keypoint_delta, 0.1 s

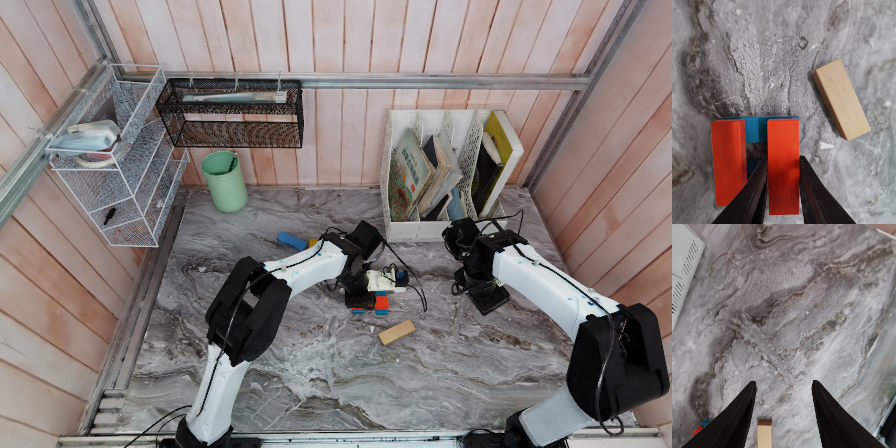R 333 769 417, 34 93 17, 43 1 -90, 55. L 86 845 446, 37 93 0, 0 0 -100, 28. Camera 886, 0 77 63, 100 0 0

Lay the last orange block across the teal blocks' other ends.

R500500500498500504502500496 L500510499498500510498500489
